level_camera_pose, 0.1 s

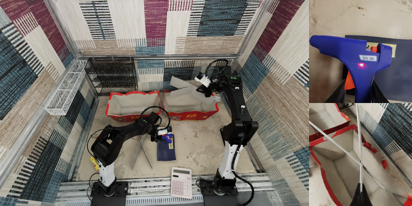R 280 615 618, -56 68 48, 56 -12 82, 2. L 39 848 401, 52 85 7, 5 5 -100, 39. Camera 903, -1 77 64, 100 1 0
R570654404444568548556488582002 L510712350552585507505505400039

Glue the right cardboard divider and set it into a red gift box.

R571657403443571541548488587000 L510716344553585497502495400000
